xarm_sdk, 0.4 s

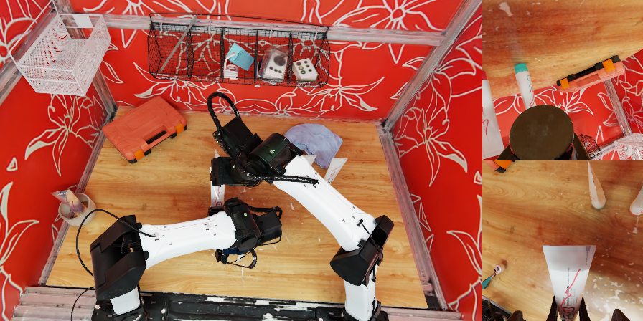R 294 68 249, 29 40 -87, 26 -91 -33, 66. L 249 89 144, 69 39 -61, -25 92 31, 34. Camera -85 25 883, 56 1 -83, 5 -100 3
right.set_servo_cartesian([293.7, 68.5, 248.6, -159.0, -21.7, 8.0])
right.set_gripper_position(598)
left.set_servo_cartesian([249.4, 88.8, 143.7, 153.2, 47.3, 175.1])
left.set_gripper_position(313)

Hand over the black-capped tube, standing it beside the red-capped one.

right.set_servo_cartesian([277.0, 59.5, 238.2, -162.1, -16.9, 9.7])
right.set_gripper_position(602)
left.set_servo_cartesian([249.4, 88.8, 143.7, 153.1, 47.2, 175.1])
left.set_gripper_position(36)
